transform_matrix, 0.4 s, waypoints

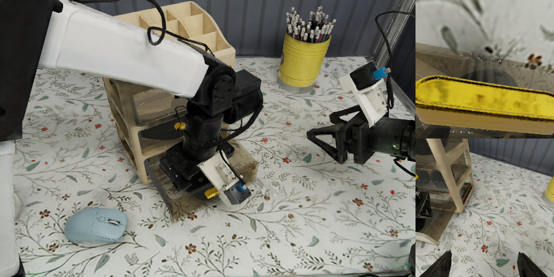R 260 -207 134, 68 60 -42, 65 -76 -4, 72. L 228 37 39, 13 10 -99, -65 76 -1, 76. Camera -133 30 497, 71 -3 -70, -4 -100 1
right matrix: 0.344 0.646 0.681 0.260 0.245 -0.762 0.599 -0.207 0.906 -0.039 -0.420 0.134; gripper: 0.072
left matrix: -0.751 -0.647 0.132 0.228 -0.639 0.763 0.101 0.037 -0.166 -0.009 -0.986 0.039; gripper: 0.076

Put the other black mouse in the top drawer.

right matrix: 0.344 0.646 0.681 0.260 0.245 -0.762 0.599 -0.208 0.907 -0.039 -0.420 0.134
left matrix: -0.737 -0.673 0.056 0.219 -0.669 0.739 0.075 0.032 -0.092 0.017 -0.996 0.034; gripper: 0.066
